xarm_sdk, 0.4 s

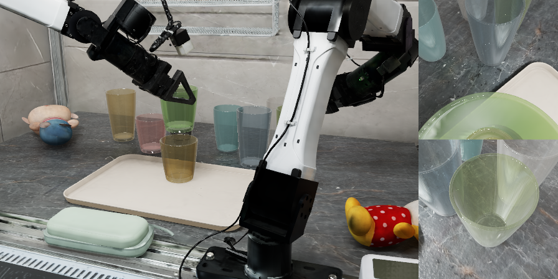R 446 -339 166, 43 65 -63, 84 -53 3, 91. L 323 -38 193, 58 -52 -63, -66 -75 0, 83. Camera -551 -403 403, 90 31 -31, 32 -95 0
right.set_servo_cartesian([445.6, -338.9, 165.6, 177.2, -51.1, 59.8])
right.set_gripper_position(841)
left.set_servo_cartesian([322.6, -38.1, 193.4, 179.8, -51.3, -41.4])
left.set_gripper_position(767)

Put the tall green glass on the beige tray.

right.set_servo_cartesian([453.2, -342.4, 167.0, 179.3, -55.0, 61.3])
right.set_gripper_position(849)
left.set_servo_cartesian([319.7, -40.4, 186.4, 180.1, -50.7, -42.3])
left.set_gripper_position(398)
